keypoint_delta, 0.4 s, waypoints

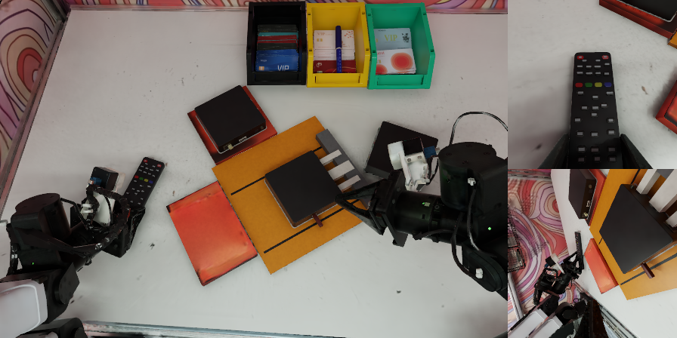R 105 562 208, -78 49 39, 43 87 -24, 0. L -266 682 242, 29 65 71, 93 0 -37, 45. Camera 696, -5 91 42, 100 5 0

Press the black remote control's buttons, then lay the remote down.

R428501507502498504501498504 L511450504511509470549509479
